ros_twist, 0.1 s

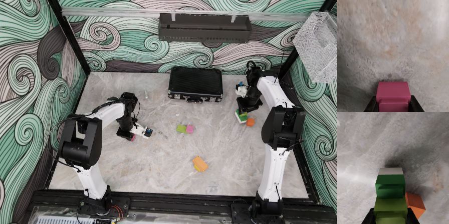R 452 -305 67, -2 1 -100, 29 -96 -1, 31. L 310 246 29, -3 1 -100, -98 21 3, 31. Camera -101 34 873, 55 4 -83, 5 -100 -1

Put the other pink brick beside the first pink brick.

right_twist: {linear: {x: -0.119, y: 0.078, z: 0.058}, angular: {x: 0.00, y: 0.08, z: 0.17}}
right_gripper: {position: 0.026}
left_twist: {linear: {x: 0.053, y: -0.126, z: 0.062}, angular: {x: 0.00, y: -0.01, z: 0.03}}
left_gripper: {position: 0.025}
